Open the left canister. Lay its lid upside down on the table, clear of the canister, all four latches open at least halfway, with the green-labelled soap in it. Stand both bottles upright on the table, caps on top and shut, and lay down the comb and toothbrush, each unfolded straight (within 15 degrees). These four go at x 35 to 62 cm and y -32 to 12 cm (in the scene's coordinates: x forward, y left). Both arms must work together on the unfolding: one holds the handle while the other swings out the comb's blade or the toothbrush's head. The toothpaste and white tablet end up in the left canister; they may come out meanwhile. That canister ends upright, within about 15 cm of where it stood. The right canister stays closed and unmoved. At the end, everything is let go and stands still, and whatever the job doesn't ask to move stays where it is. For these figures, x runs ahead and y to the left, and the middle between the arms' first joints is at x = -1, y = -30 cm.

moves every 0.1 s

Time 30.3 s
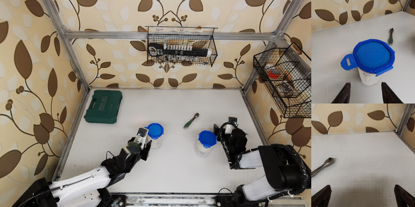C550 R596696377509533594600502490095 L492684349537541583591501459049

L499466504528472475500
L501464502527475475500
L503459501527478474500
L503485500520484486500
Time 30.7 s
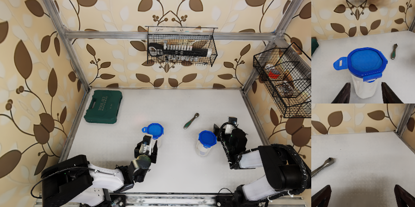C550 R596696377509533594600502490095 L499684348526521594596499473049

L501514498512489499500
L495512499508492501500
L492496500507494497500
L492477501507495492500
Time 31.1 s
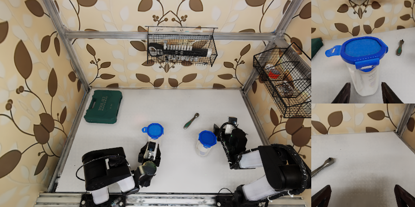C550 R596696377509533594600502490095 L500692347519518596598506479049

L493479501506496492500
L494484500504498495500
L495486500504498496500
L495489499503499497500
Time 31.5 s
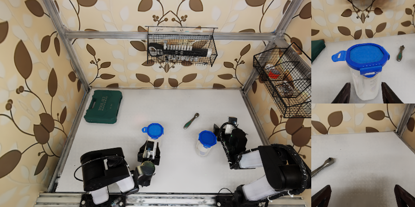C550 R596696377509533594600502490095 L499688348518514597598503482049

L496493500502499498500
L498497500
hold
hold
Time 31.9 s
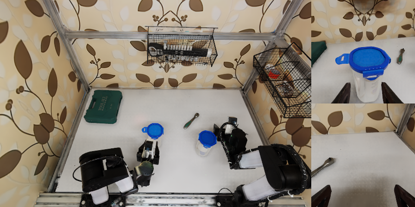C550 R596696377509533594600502490095 L498687348517512598598502482049

hold
hold
L504501502500494500500
L507500503500489500500
L510500504500486500500
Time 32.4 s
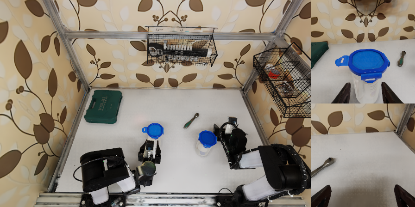C550 R596696377509533594600502490095 L500685348513511599599500487049

L506505503499489502500
L499509505498491503500
L497510507498494503500
L500507509498495502500
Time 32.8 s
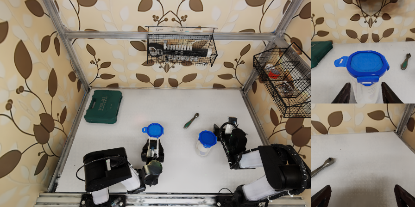C550 R596696377509533594600502490095 L501685349506511599600501494049

L503506510499496501500
L501506509499496501500
L500507507499497502500
L500505505
